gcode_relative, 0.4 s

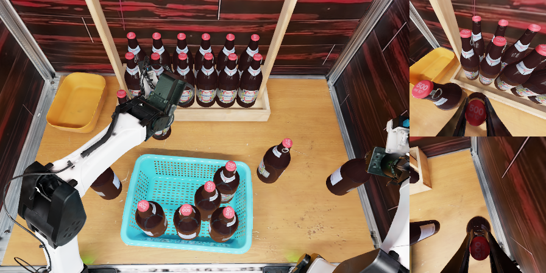R 283 -492 222, 56 -15 -82, -26 -97 1, 29. L 486 118 223, 78 28 -56, 35 -94 2, 29. Camera -7 -12 867, 48 -4 -88, -1 -100 3

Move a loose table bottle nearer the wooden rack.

T1 G91 G1 X-0.9 Y1.9 Z11.9 A0.2 B1.0 C-5.0 S0.0
T2 G91 G1 X0.1 Y0.1 Z0.2 A0.0 B0.0 C0.0 S0.0
